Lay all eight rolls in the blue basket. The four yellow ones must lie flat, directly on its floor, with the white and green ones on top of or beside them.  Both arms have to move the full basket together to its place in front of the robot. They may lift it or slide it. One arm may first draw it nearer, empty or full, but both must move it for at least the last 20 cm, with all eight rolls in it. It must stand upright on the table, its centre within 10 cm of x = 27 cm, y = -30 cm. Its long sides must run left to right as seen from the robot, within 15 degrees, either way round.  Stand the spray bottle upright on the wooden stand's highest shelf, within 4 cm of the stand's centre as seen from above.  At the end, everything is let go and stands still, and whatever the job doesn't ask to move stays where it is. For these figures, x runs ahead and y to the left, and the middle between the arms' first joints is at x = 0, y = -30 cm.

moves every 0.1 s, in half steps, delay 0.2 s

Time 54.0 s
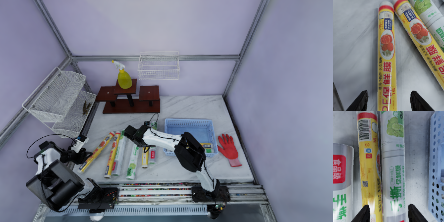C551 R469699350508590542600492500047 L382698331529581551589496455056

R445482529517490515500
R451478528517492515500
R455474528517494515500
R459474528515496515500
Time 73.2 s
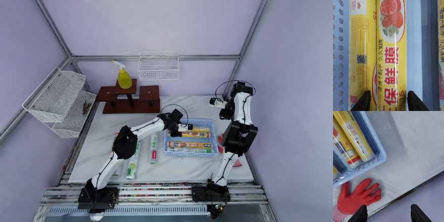C551 R585675384493597521547485587054 L523711373545588515497519402048

L492496504502498504500
L492448504506498502500
L492390502512500499500
L494348500516502495500
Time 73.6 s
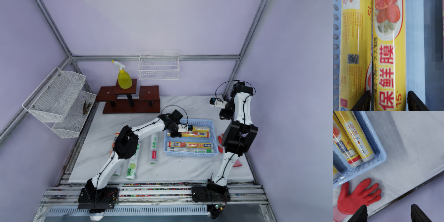C551 R585675384493597521547485587054 L522713373543589515497519402048

L473342487516492493500
L449348476515482489500
L424388464509470488500
L418426464505464486500
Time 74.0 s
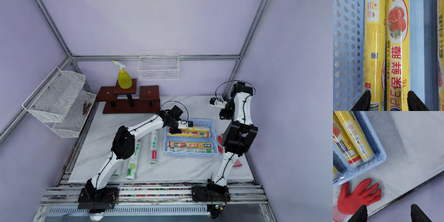C551 R585675384493597521547485587054 L520701374543588521498524403048

L429458471503462486500
L429470477503460484500
L429468479505458482500
L431460479505458482500
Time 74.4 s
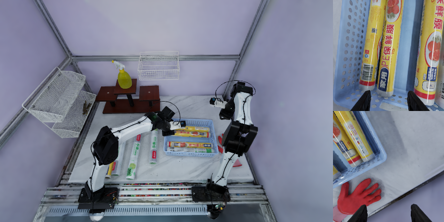C551 R585675384493597521547485587054 L507694366541587527511524404048

L431450481507458478500
L431452481507456478500
L427462479507458480500
L425466476505458482500
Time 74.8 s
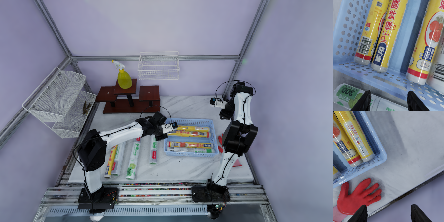C551 R585675384493597521547485587054 L495694361539586533529523407048

L423468474505456482500
L425470474505458484500
L423472472505458484500
L419476472503456484500
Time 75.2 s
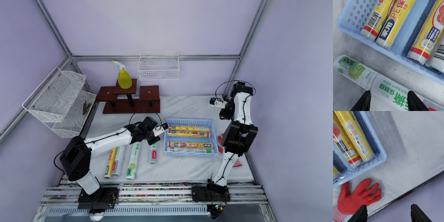C551 R585675384493597521547485587054 L483693356535584540547521414048

L419480472503458484500
L417482472503456484500
L417484470503456484500
L419486470501458486500
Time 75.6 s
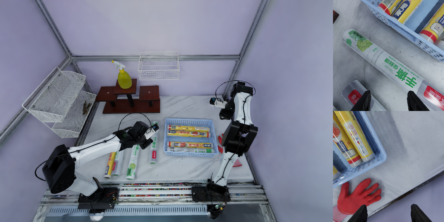C551 R585675384493597521547485587054 L470692351531583547563519425048

L415488468501458486500
L412494464499458488500
L412500460498460490500
L410502458496458492500
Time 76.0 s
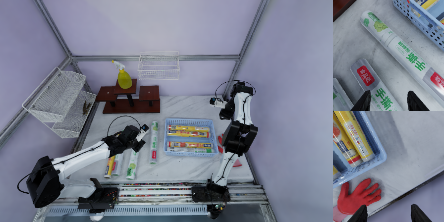C551 R585675384493597521547485587054 L459690347527580553577515438048

L408504458496458492500
L408506458496458492500
L406512456494458494500
L406516454494458494500
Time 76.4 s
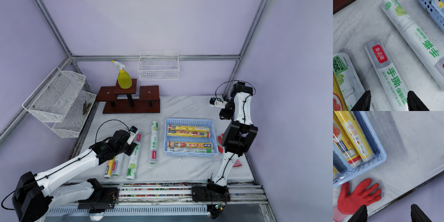C551 R585675384493597521547485587054 L446689342521579557588510453048

L410518454492460494500
L408524452492460494500
L410528452492462494500
L416532452492464496500
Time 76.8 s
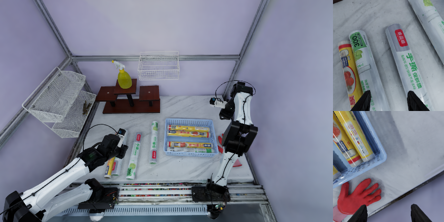C551 R585675384493597521547485587054 L433690337514579560596505471048

L442528459492474496500
L456528464492480496500
L461530468494484496500
L461530470494484496500
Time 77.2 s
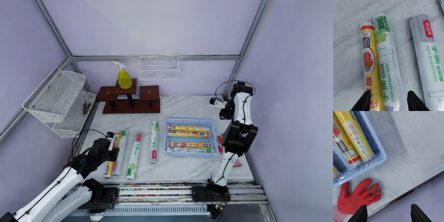C551 R585675384493597521547485587054 L422692333505579561599503488048

L469526473496488496500
L477522475496490496500
L481520477496492496500
L483520479496494498500
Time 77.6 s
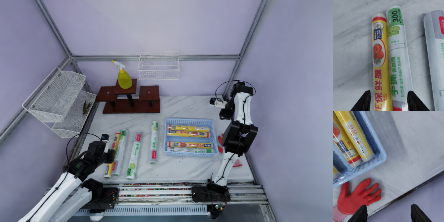C551 R585675384493597521547485587054 L416694330502579561600501497048

L483520479496494498500
L485520479
L487518481496496498500
L493516484
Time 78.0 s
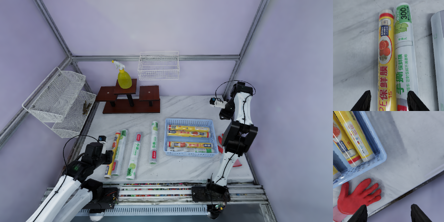C551 R585675384493597521547485587054 L413695329500580561600499502048

L499514486
L501514488
L499512488
L499512488
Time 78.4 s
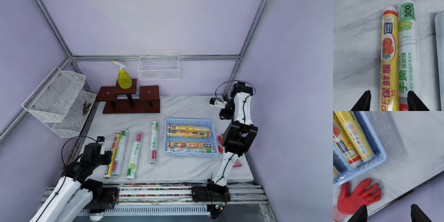C551 R585675384493597521547485587054 L412696328499580560600498504048

L498510490
L500506494
L500504498
hold
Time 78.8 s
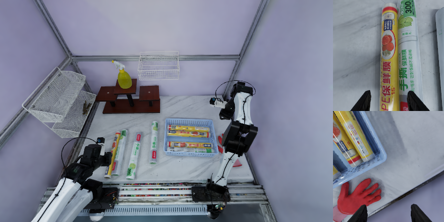C551 R585675384493597521547485587054 L412697327500580559600498503048

hold
L500530494490500502500
L501558488480500501500
L501564486478500501500
L502566492480500499500
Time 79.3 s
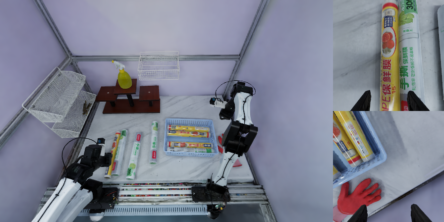C551 R585675384493597521547485587054 L411700326499582557600499503048

L502560500486498497500
L504564506488498495500
L504562510490500496500
L505538514
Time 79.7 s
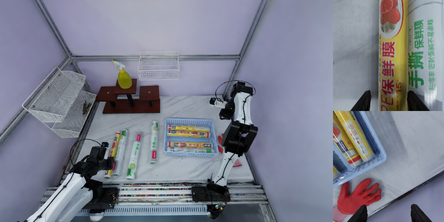C551 R585675384493597521547485587054 L411712322498590544600500504048

L507512518
L507496520508502498500
L504498510
L502498508
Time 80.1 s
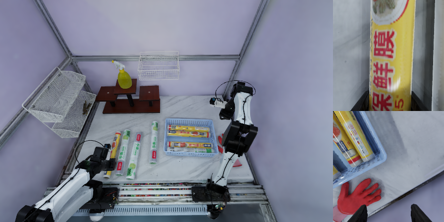C551 R585675384493597521547485587054 L411719322499592539600500504048

L502498506
L500498504502500500460
L500498504502500500460
L500500502500500500463
